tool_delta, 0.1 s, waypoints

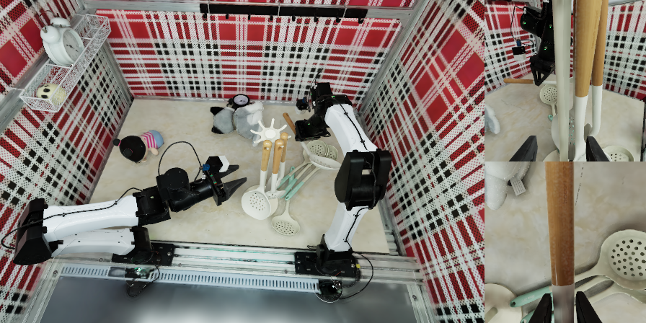R 222 720 593, -21 94 28, 95 13 27, 19. L -7 604 363, 88 7 47, 47 3 -88, 44. Camera 885, 1 83 56, 100 -1 0

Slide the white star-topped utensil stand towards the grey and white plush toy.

R500500500501500499481 L490501498500499498501
